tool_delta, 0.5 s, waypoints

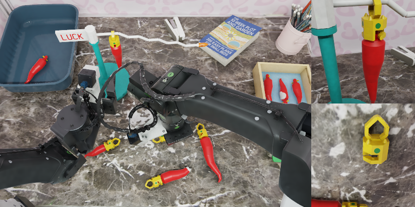R 51 632 243, 11 99 7, -36 -3 93, 45. L -136 547 360, 17 5 98, 99 1 -17, 47. Camera 716, 0 89 46, 100 0 0

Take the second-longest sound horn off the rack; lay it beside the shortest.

R500500500500500500501 L507509502498505499501
